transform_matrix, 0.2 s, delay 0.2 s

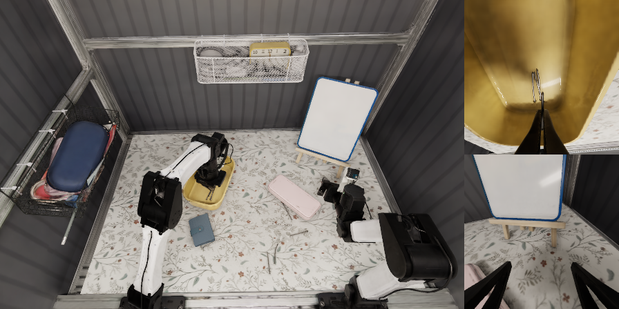R 388 -343 90, 92 -19 -35, -25 -96 -13, 90. L 394 131 65, -4 2 -100, -38 -93 0, 2. Camera -102 39 890, 62 1 -78, -1 -100 -2
right matrix: 0.313 -0.246 0.917 0.388 -0.205 -0.961 -0.188 -0.343 0.927 -0.130 -0.352 0.090; gripper: 0.090
left matrix: 0.926 -0.376 -0.044 0.394 -0.375 -0.927 0.021 0.131 -0.049 -0.003 -0.999 0.065; gripper: 0.002

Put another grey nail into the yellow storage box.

right matrix: 0.313 -0.246 0.917 0.388 -0.205 -0.961 -0.188 -0.343 0.927 -0.130 -0.351 0.090
left matrix: 0.919 -0.394 -0.020 0.425 -0.394 -0.919 0.011 0.138 -0.023 -0.002 -1.000 0.038; gripper: 0.000
